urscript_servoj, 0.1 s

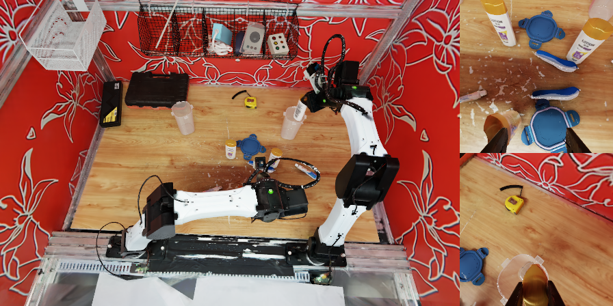R joints -3 110 105 -48 -23 -26, 499 -270 220, 59 36 -73, 51 -86 -1, 24. L joints -81 121 112 -76 -39 -83, 181 -93 152, 64 6 -77, 9 -100 0, 52. Camera -112 -10 908, 48 1 -88, 4 -100 1
servoj([-0.0455, 1.9151, 1.8331, -0.8459, -0.4014, -0.4525]) # right
rq_move(190) # right
servoj([-1.4119, 2.1182, 1.9496, -1.3246, -0.6856, -1.4444]) # left
rq_move(113) # left

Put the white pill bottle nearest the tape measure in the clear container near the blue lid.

servoj([-0.0390, 1.8560, 1.7023, -0.6990, -0.3989, -0.4454]) # right
rq_move(255) # right
rq_move(114) # left
